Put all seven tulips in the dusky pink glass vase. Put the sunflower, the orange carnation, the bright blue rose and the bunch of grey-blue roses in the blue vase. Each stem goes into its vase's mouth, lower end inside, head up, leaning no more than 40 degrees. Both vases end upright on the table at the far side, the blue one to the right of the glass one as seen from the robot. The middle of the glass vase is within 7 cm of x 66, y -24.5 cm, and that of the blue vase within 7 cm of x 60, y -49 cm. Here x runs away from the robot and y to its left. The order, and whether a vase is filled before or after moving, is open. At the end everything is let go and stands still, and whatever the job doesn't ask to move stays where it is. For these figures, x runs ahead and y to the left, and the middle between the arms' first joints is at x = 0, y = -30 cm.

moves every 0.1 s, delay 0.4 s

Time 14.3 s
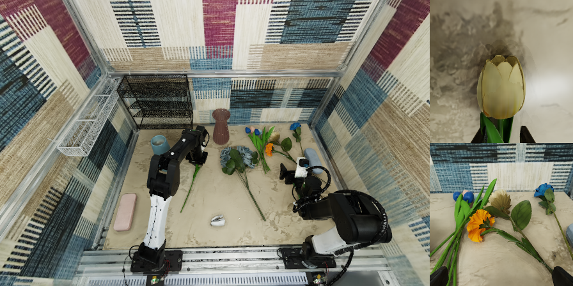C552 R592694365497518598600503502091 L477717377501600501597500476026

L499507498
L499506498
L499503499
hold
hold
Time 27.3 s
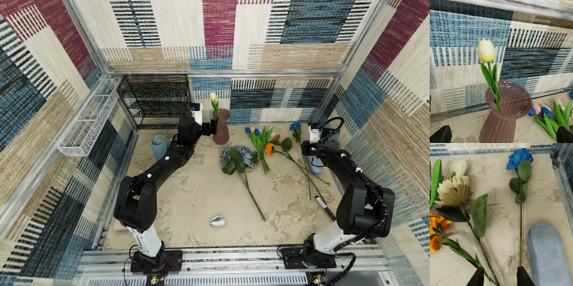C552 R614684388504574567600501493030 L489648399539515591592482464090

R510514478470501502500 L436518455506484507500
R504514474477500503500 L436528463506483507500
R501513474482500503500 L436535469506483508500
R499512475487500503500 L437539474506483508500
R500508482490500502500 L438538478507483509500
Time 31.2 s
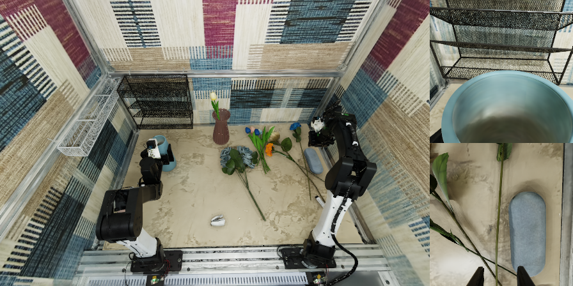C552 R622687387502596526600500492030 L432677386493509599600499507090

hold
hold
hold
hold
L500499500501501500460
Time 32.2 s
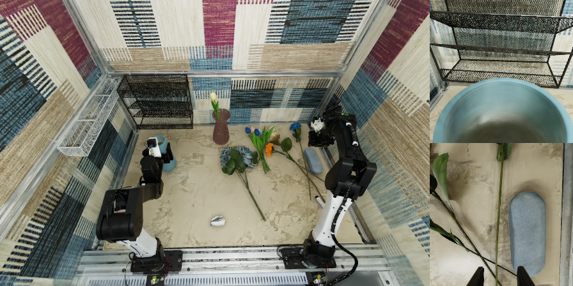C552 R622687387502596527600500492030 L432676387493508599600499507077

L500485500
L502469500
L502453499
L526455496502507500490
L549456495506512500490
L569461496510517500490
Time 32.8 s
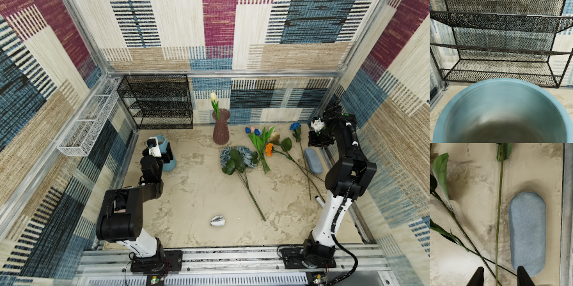C552 R622687387502596527600500492030 L432676387493510599600499507077

L577462497513520500490
L575464496513519499490
L572466496513519498490
L573468497513519497490
L573471498513519496490
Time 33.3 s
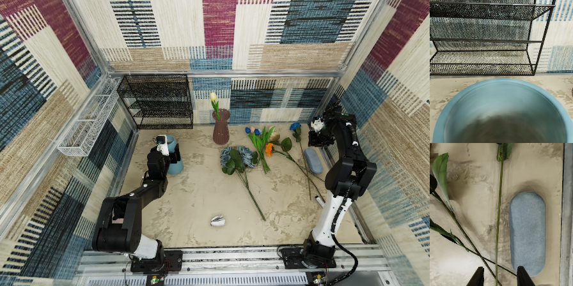C552 R622687387502596527600500492030 L451676385507520598600500493077

L557481500512515496490
L539491500511510495490
L519494501510506495490
L509497500507503496490
L506499498505503497490
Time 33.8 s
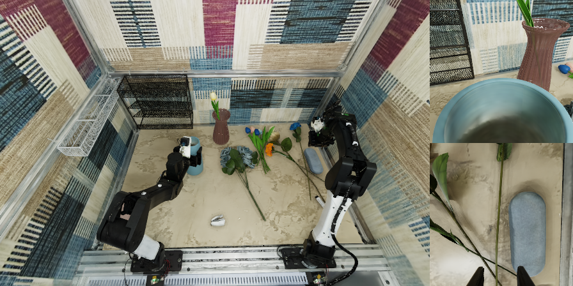C552 R622687387502596527600500492030 L476676383528518594596501471077

L505501496504503498490
L505501496503503498490
L504501495502502499490
L504501495
L504501495
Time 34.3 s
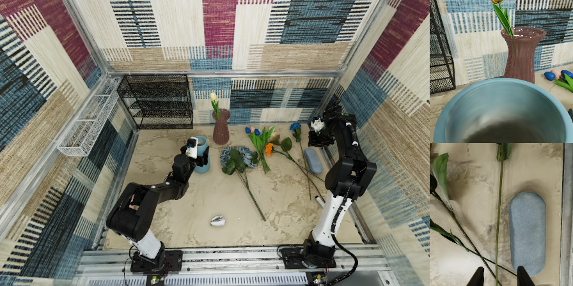C552 R622687387502596527600500492030 L483676384533510594594500467077

L504501495
L504501495
L504501495
L504500496
L504500497
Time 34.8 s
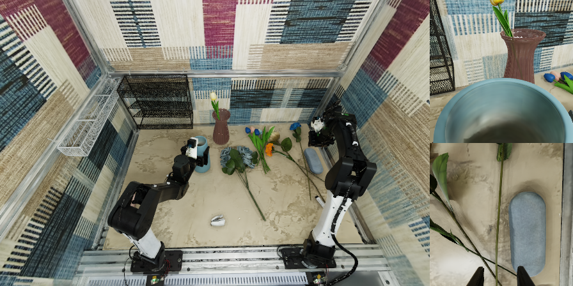C552 R622687387502596527600500492030 L483676384533509594594500467077

L503500498
L502500499
hold
hold
R500507513501501500492 L501499499499501500514
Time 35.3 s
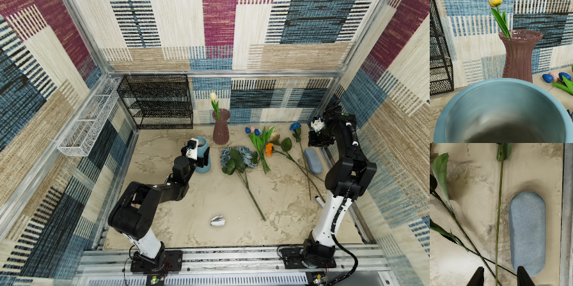C552 R622687387502596526600500492030 L483676383534508594594500466077

R501515525502502500492 L500497499499501500514
R502528546503504500495 L500494499499501500513
R502545562503505500500 L497490499
R501559559501505500500 L492490491
R498564547499505500500 L489490482
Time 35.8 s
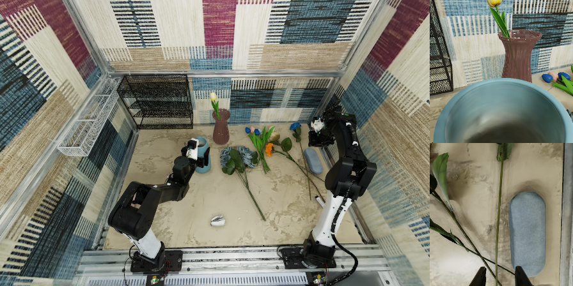C552 R623686388502596527600500492024 L484676383535508593594500465083

R499559530499504500500 L483492466
R502552524501504499500 L478495456
R502540516501503499500 L476495449500498500500
R501535513 L475494448
R500533509 L478493457503498499500
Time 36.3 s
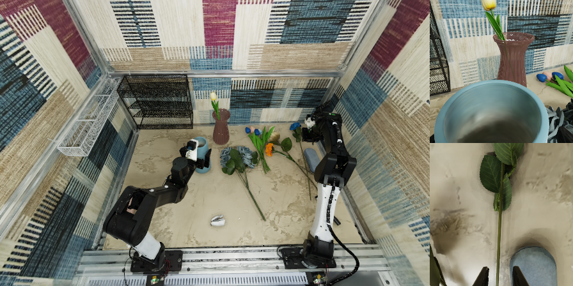C552 R624702407503595531599501489022 L484674379537507593593500463090

R500532506 L481494466504499498500
R499528504 L486501483
R499525503 L490504494
R499523502497502500500 L491503502499497500500
R499521501497502500500 L491503503499496500500
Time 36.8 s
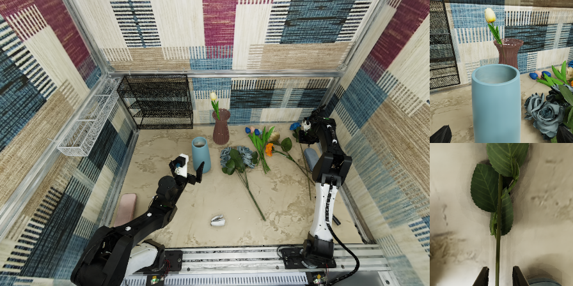C552 R625710411504594533599501487022 L476668358539502592592500461090

R498521501497502500500 L491503503499496501500
R498517501 L490503503499495501500
R498510501 L491503503499496501500
R499502502 L493503502499497501500
R500498502 L495502501
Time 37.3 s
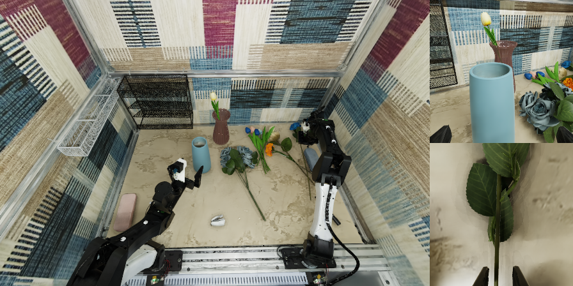C552 R625714411504594533599500486022 L476668354541500591591499459090

R501497501 L498502501
R501497501
R500498501
R500498501
hold
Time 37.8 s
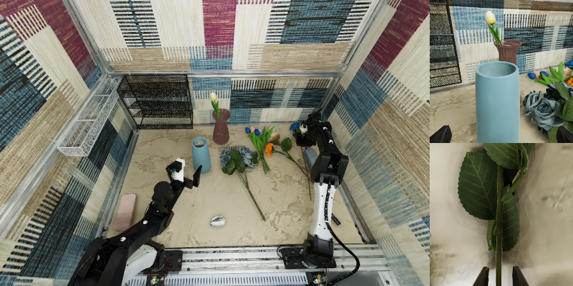C552 R624717412504595531599500486022 L474669354539501592592499461090

hold
hold
hold
hold
R500500499500500500478
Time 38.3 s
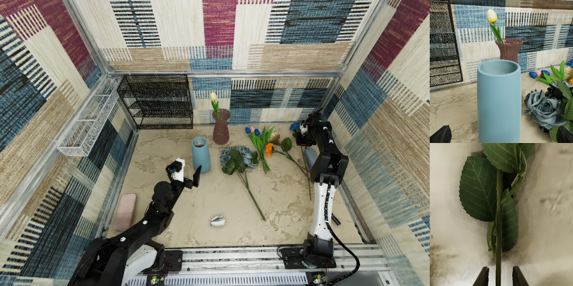C552 R625717412505595532599500486022 L474669355538501592592499462090

R500500499500499500478
R500500499500500500492
hold
R504487498504500499500
R508474497509500499500
R507447491516499499500
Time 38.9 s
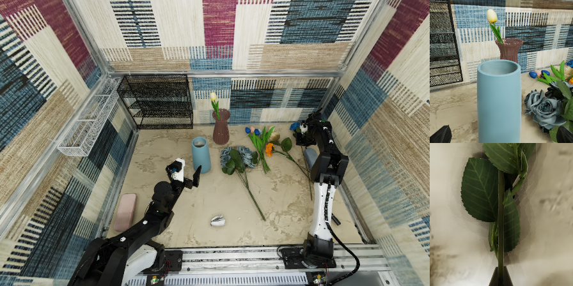C552 R625717412505595532599500486001 L474669355538501592592499462090

R506420488524498500500
R496398486528496502500
R485384488532495503500
R473386486531493505500
R464400479526492507500
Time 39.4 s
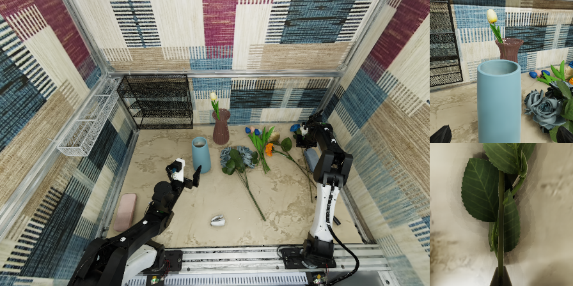C552 R624715407504594533599501485000 L474669355538501592592500462090

R461410475523492508500
R458415472521492509500
R456414469521492510500
R456411468521492510500
R455412466520493510500
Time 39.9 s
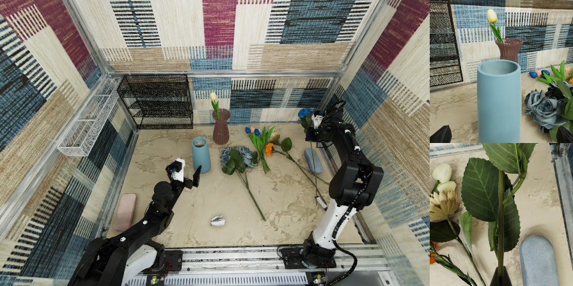C552 R617677396498579561599509491000 L474669355538501592592500462090

R453416464519493511500
R449420465518492511500
R447422467518492512500
R443421471520492512500
R440418474521492512500
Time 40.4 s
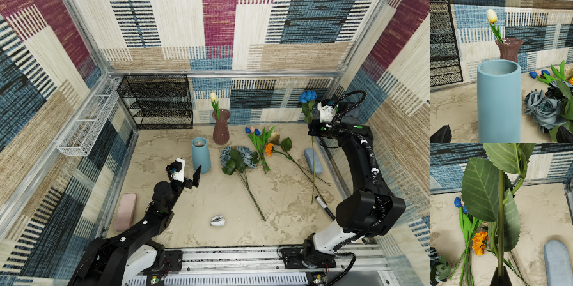C552 R601646385486562577598519503000 L474669355538501592592500462090

R437416477524493512500
R438414481526494512500
R439415485528496513500
R441414489529497514500
R442412490530498515500
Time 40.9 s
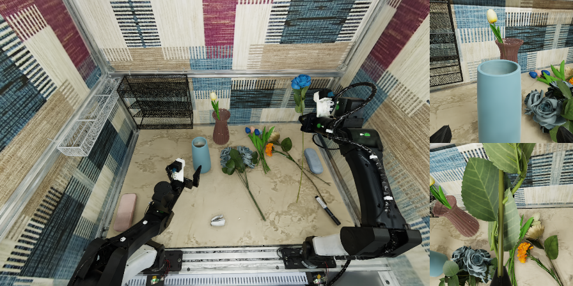C552 R580625375471546584594528517000 L474669355538501592592500462090

R443409491530499515500
R444410493530500516500
R444415495529500516500
R446422499528500516500
R449424502527501517500
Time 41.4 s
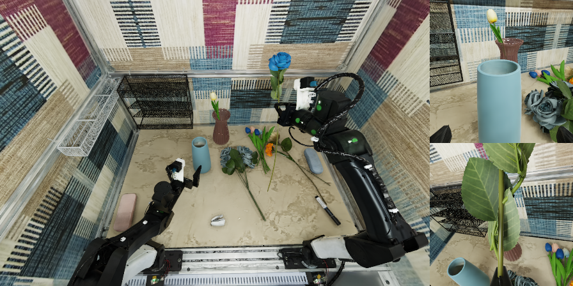C552 R547600369453518587586533539000 L474669355538501592592500462090

R457438514526503517500
R463451523524505516500
R477466526520506513500
R486471524517506512500
R499470509515504510500
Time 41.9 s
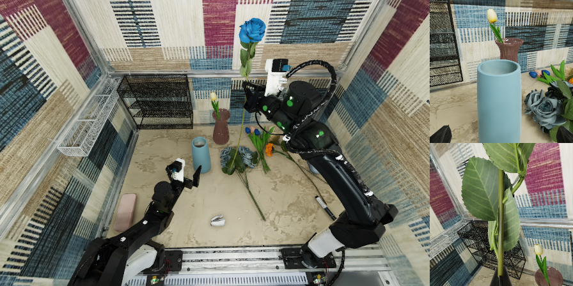C552 R520582370447491584578532553000 L474669355538501592592500462090

R508464496513503509500
R513462488512502508500
R514464488511502507500
R512468488509502506500
R512470489508502505500
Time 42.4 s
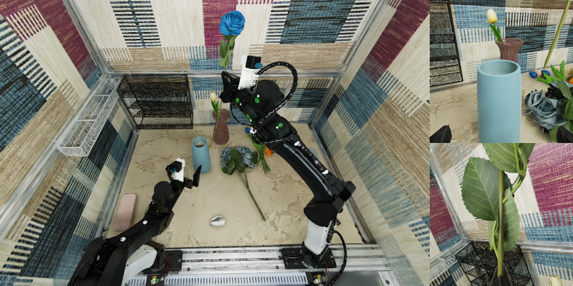C552 R507582383451478584578532554000 L474669355538501592592500462090

R511473490507501505500
R508481492505501504500
R504491495503500502500
R503496497
R502498497
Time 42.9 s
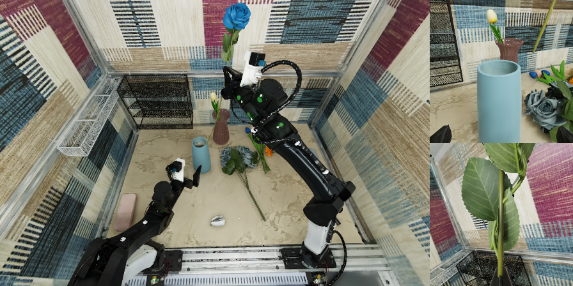C552 R509576382453471583578531554000 L474669355538501592592500462090

R501500498
hold
R499504500
R498506502
R497506502
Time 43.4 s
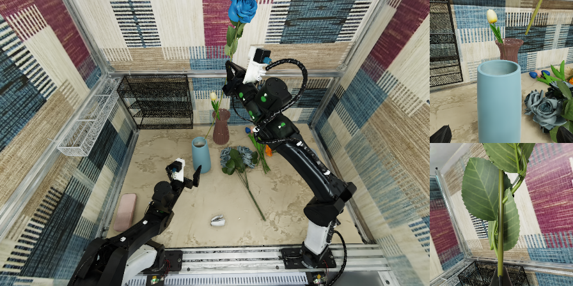C552 R510572381455465582577531555000 L474669355538501592592500462090

R497504502
R498502501
R498502501
R498502501
R495506507
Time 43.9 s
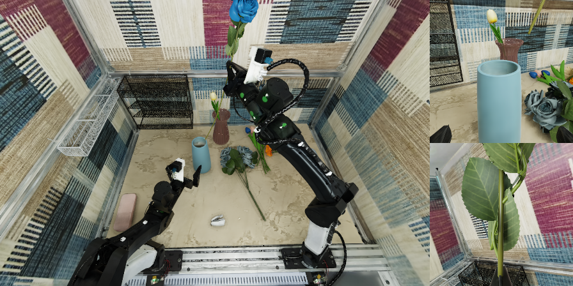C552 R511572380455466582577531555000 L474669355538501592592500462090

R493510513498499500500
R488516523497498501500
R483523532496498501500
R478532537495498500500
R477537538494498499500
R476537530495498497500
R476534523496498496500
R472536515498498493500
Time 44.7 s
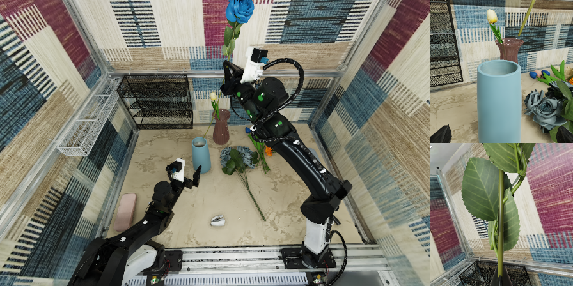C552 R507576386453467582576532556000 L474669355538501592592500462090

R466539510499498491500
R460545505501498488500
R453553502501498486500
R453560504500499484500
R458561508500500485500
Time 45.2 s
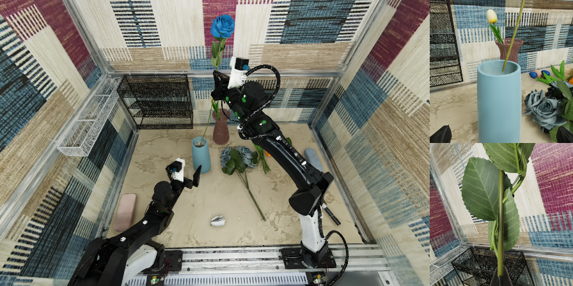C552 R499588393450474583577531556000 L474669355538501592592500462090

R465561511499501486500
R469560512498502487500
R471559512497502488500
R471560512497502488500
R477556511497502491500
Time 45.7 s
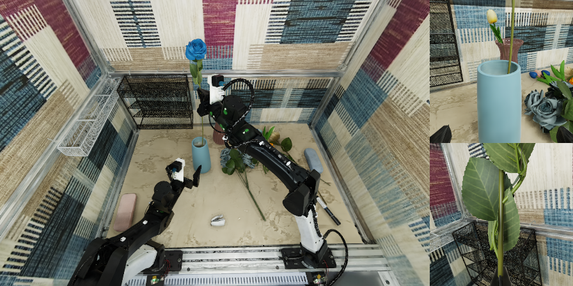C552 R482608392442485580578516560000 L474669355538501592592500462090

R483553510497502493500
R491542508498502496500
R495530507
R497518505
R497509505502502501500
